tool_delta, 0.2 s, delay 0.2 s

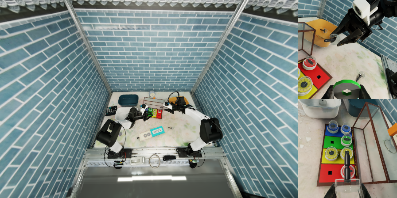R 170 744 484, -75 58 32, 21 -25 95, 30. L 29 726 407, 95 14 26, 30 -45 -84, 33. Camera 891, 1 77 63, 100 -1 0

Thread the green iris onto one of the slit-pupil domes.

R534469511508521471489 L508494504505496469490
